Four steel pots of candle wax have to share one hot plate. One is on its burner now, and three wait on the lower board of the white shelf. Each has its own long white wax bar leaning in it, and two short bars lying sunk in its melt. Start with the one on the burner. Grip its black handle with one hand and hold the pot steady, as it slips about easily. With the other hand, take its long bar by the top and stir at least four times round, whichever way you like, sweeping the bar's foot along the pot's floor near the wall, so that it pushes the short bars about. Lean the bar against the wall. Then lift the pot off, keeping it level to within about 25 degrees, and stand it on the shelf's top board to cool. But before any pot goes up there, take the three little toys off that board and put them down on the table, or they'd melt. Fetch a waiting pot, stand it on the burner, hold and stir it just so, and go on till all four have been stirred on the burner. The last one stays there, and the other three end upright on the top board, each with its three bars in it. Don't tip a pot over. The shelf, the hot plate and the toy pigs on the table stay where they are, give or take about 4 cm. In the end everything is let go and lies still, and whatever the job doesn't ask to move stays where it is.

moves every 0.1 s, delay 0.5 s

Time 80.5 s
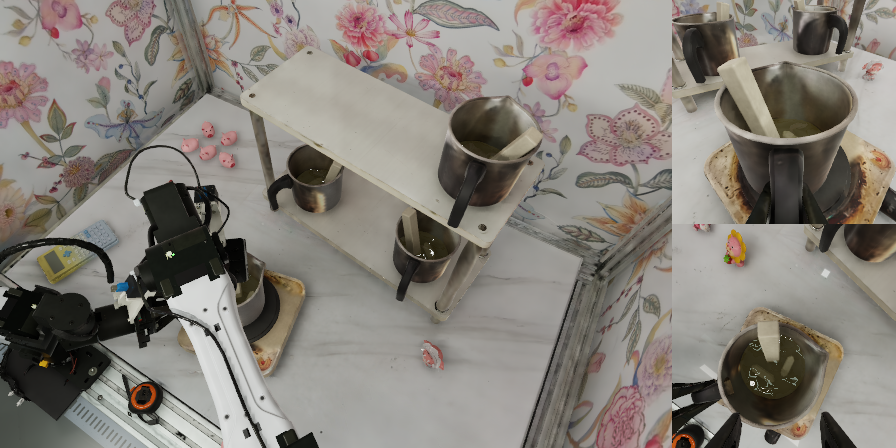C557 R452662337493589546599501512049 L433687332588529537539502408018

R500521503491501497500 L498507500
R501520499492501497500 L498506500
R502518497493501498500 L498507500
R502515497493501498500 L498507500
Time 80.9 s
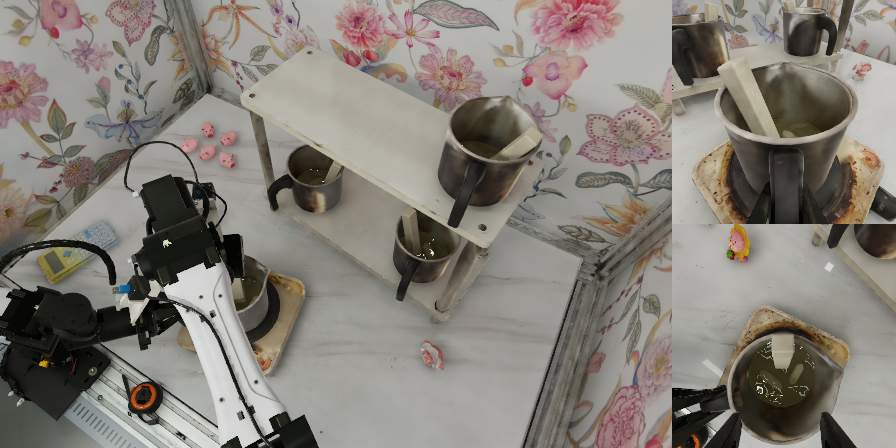C557 R451663338493590543599502512049 L434687330590529533535501406018

R502515497494501498500 L498507500
R502515497494501498500 L498506500
R503516497494501498500 L498506500
R503515498494501498500 L498506500
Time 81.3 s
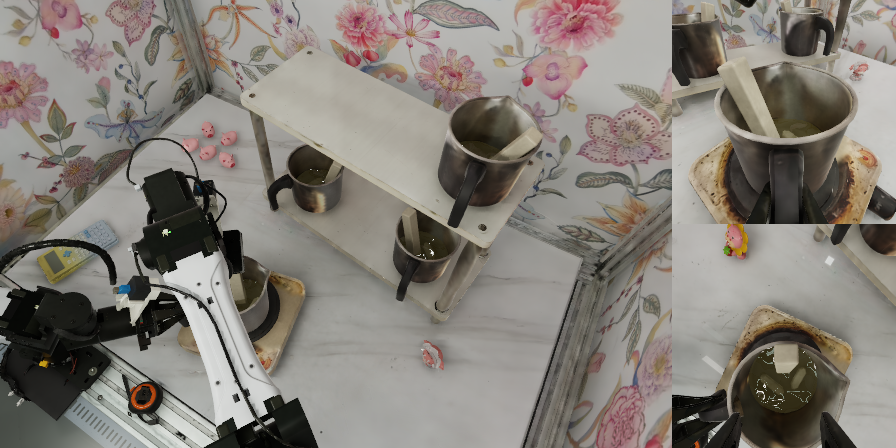C557 R451665340493591540599502512049 L434687330590529533534500406018

R502512498495500498500 L498506500
R501507498 L498506500
L498505500
R500498499 L498505500
